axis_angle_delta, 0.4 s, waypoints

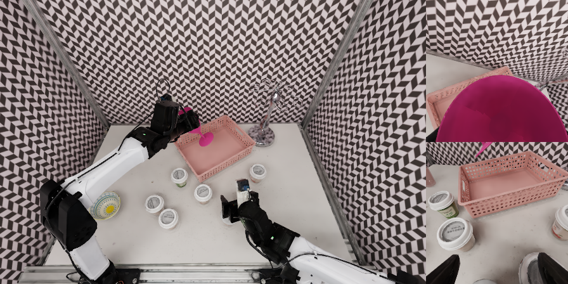R 247 -124 133, 84 33 -44, 32 -94 -10, 87. L 493 50 279, 84 -28 -46, -2 -87 49, 79. Camera -44 -55 793, 64 1 -77, 0 -100 -1

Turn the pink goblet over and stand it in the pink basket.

right position: -1.8 -1.1 -2.8; rotation: -0.84 0.47 0.29 9.4; gripper: 8.8
left position: 3.7 -0.4 -2.6; rotation: 0.95 0.04 -0.32 18.7; gripper: 7.6
